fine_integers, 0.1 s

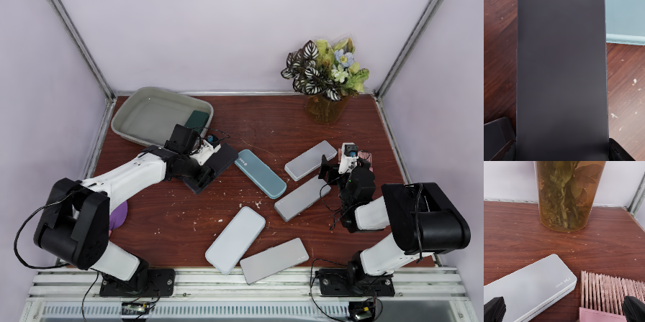R 362 -306 99, 96 -5 -26, -3 -100 7, 94. L 322 133 88, 36 -32 -88, -68 -73 -1, 68. Camera -111 10 846, 53 0 -85, 0 -100 0
36161,-30618,9870,24411,183,18592,9408,32190,13350,8846,26842,-10587,6951,6766

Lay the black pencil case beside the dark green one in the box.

36161,-30617,9876,24409,183,18595,9406,31784,16003,14960,27125,-10053,6683,5001
